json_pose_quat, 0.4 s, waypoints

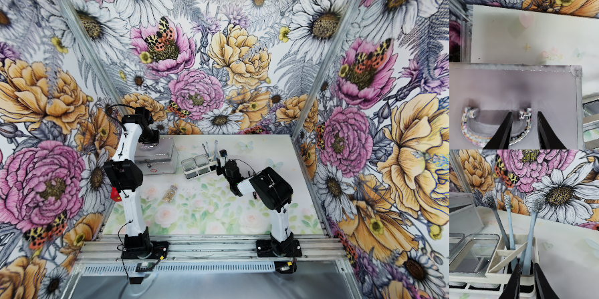R 436 -30 127, 89 41 -21, 42 -91 -2, 19. L 507 338 198, 35 2 -94, 9 -100 1, 33. Camera -149 -51 902, 65 -1 -76, -1 -100 0
{"right": {"position": [0.436, -0.030, 0.127], "rotation": [0.141, -0.761, -0.161, -0.613], "gripper": 0.019}, "left": {"position": [0.507, 0.338, 0.198], "rotation": [0.001, -0.983, -0.046, -0.176], "gripper": 0.033}}

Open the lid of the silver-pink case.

{"right": {"position": [0.368, -0.094, 0.144], "rotation": [0.130, -0.803, -0.184, -0.551], "gripper": 0.018}, "left": {"position": [0.454, 0.335, 0.242], "rotation": [-0.019, -0.936, -0.090, -0.339], "gripper": 0.034}}
